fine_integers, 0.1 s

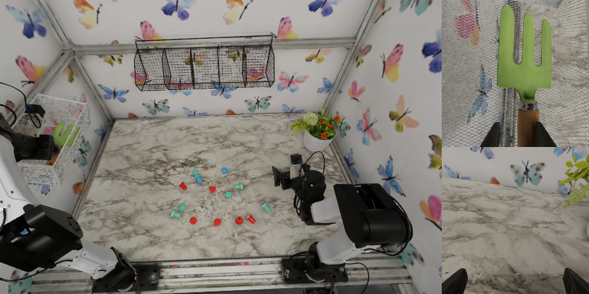R 353 -274 90, 94 19 -28, 21 -98 5, 93. L 302 501 312, 51 15 -85, 5 -99 -15, 36. Camera -101 -6 808, 62 -1 -78, -4 -100 -1
35274,-27427,9028,-24325,-3027,-18238,9320,30227,50146,31205,-28767,-74,-7927,3610

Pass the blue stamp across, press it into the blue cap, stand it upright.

35281,-27427,9039,-24321,-3026,-18242,9320,30224,49976,31335,-28788,-66,-7943,3686
